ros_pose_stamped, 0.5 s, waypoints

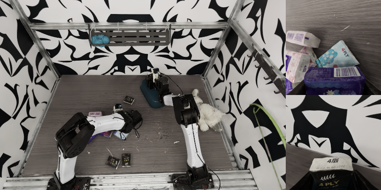R 645 -133 96, 92 36 -16, 37 -93 -1, 61. L 319 111 39, 52 47 -71, 26 -88 -40, 72. Camera -117 -31 879, 61 -4 -79, -4 -100 2
right_pose: {position: {x: 0.6450, y: -0.1331, z: 0.0963}, orientation: {x: -0.748, y: -0.137, z: -0.637, w: 0.126}}
right_gripper: {position: 0.0610}
left_pose: {position: {x: 0.3187, y: 0.1113, z: 0.0393}, orientation: {x: -0.924, y: -0.064, z: -0.296, w: 0.235}}
left_gripper: {position: 0.0720}

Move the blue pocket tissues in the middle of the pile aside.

right_pose: {position: {x: 0.6451, y: -0.1338, z: 0.0979}, orientation: {x: -0.747, y: -0.134, z: -0.640, w: 0.122}}
right_gripper: {position: 0.0617}
left_pose: {position: {x: 0.3187, y: 0.1113, z: 0.0413}, orientation: {x: -0.925, y: -0.065, z: -0.297, w: 0.229}}
left_gripper: {position: 0.0540}
